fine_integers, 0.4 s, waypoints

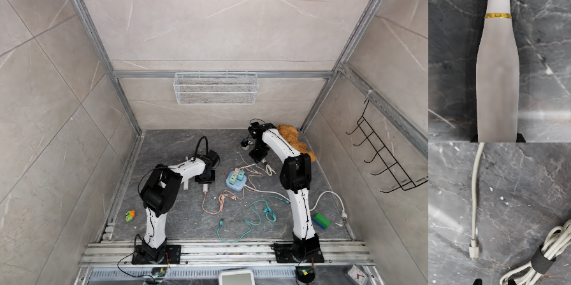R 438 -190 77, -1 -9 -100, 70 -71 6, 18. L 341 105 19, 18 0 -98, -1 -100 0, 24. Camera -121 67 886, 65 -1 -76, -1 -100 1
43764,-18971,7656,28380,11540,-667,1839,34134,10479,1893,-31261,84,-2808,2359

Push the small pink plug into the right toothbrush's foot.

41461,-18570,7481,28460,11826,-1955,1703,34134,10479,1893,-31261,84,-2808,0
